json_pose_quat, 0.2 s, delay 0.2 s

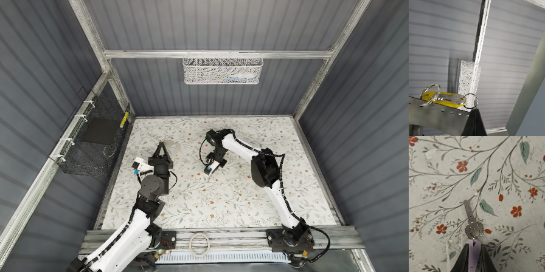R 320 31 31, -33 28 -90, 55 83 5, 14. L 295 246 320, 97 8 21, -22 16 96, 2. Camera -104 78 900, 61 -1 -79, -2 -100 0
{"right": {"position": [0.320, 0.031, 0.031], "rotation": [0.205, -0.273, -0.936, -0.089], "gripper": 0.014}, "left": {"position": [0.295, 0.246, 0.320], "rotation": [0.577, 0.384, 0.496, 0.523], "gripper": 0.002}}

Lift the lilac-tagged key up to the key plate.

{"right": {"position": [0.320, 0.029, 0.026], "rotation": [0.158, -0.274, -0.947, -0.063], "gripper": 0.015}, "left": {"position": [0.295, 0.246, 0.319], "gripper": 0.000}}
